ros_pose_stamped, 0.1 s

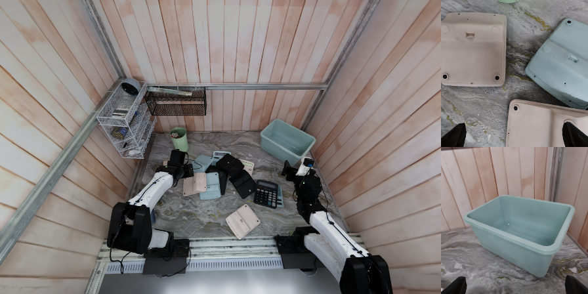R 319 -325 207, 98 -17 -14, -18 -98 -8, 87. L 344 264 117, 54 6 -84, 14 -99 2, 87. Camera -120 66 893, 63 -2 -78, -3 -100 0
right_pose: {position: {x: 0.3189, y: -0.3248, z: 0.2071}, orientation: {x: 0.748, y: -0.097, z: 0.656, w: 0.029}}
right_gripper: {position: 0.0868}
left_pose: {position: {x: 0.3442, y: 0.2640, z: 0.1167}, orientation: {x: -0.956, y: -0.073, z: -0.283, w: 0.009}}
left_gripper: {position: 0.0868}

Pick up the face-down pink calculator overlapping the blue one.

left_pose: {position: {x: 0.3004, y: 0.2127, z: 0.1125}, orientation: {x: -0.995, y: -0.057, z: -0.079, w: -0.016}}
